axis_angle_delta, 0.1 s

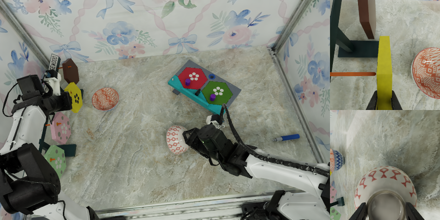R 278 -51 91, 60 43 -68, -32 -65 -69, 49. L 471 412 132, 62 -9 -78, -3 -100 9, 15. Camera 3 52 853, 47 -2 -88, -9 -100 -2

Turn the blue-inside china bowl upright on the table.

right position: 3.2 3.0 4.2; rotation: 0.89 -0.45 0.10 18.2; gripper: 0.7
left rotation: -0.02 -0.45 0.89 0.1; gripper: 0.0
